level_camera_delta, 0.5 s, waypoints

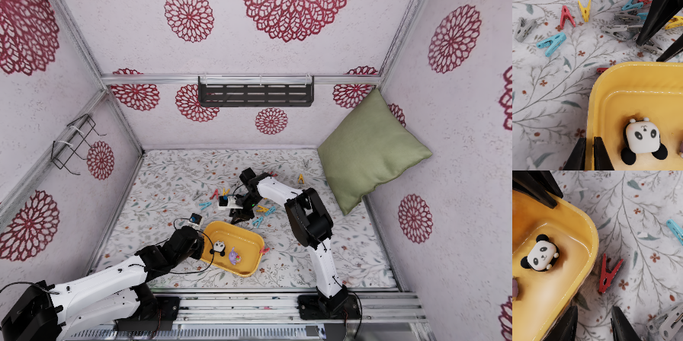R -97 821 434, -61 75 -25, -25 12 96, 31. L -216 813 346, 23 72 65, 94 0 -33, 7. Camera 883, 0 77 64, 100 0 0

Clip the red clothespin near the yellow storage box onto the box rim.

R490513505496503507499 L500500500500500500495
